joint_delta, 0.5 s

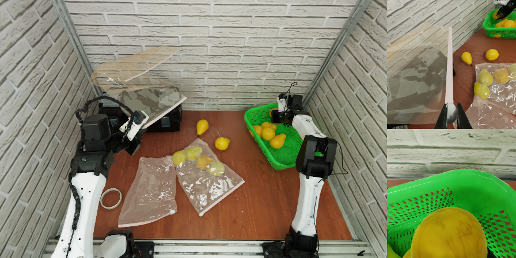R joints -9 138 117 -26 -8 -8, 628 -385 84, 68 3 -73, 3 -100 0, 47. L joints 5 62 67 -35 32 38, 330 242 331, 78 -46 -42, -61 -72 -33, 10. Camera -120 64 895, 63 0 -78, 0 -100 1

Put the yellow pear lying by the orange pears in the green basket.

R499543467585495489527 L500500500500500500490
